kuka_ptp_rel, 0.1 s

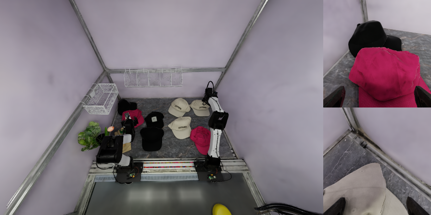R joints -10 142 133 -49 25 34, 580 -473 106, 40 -51 -77, -78 -63 1, 86. L joints 0 86 23 43 -21 -5, 386 361 103, 88 35 -33, 36 -93 -4, 91. Camera -104 60 872, 63 -1 -77, -2 -100 0

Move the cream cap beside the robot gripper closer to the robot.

R: PTP_REL {A1 0.09, A2 -0.83, A3 -3.46, A4 2.71, A5 0.03, A6 0.09}
R: GRIP(86.6)
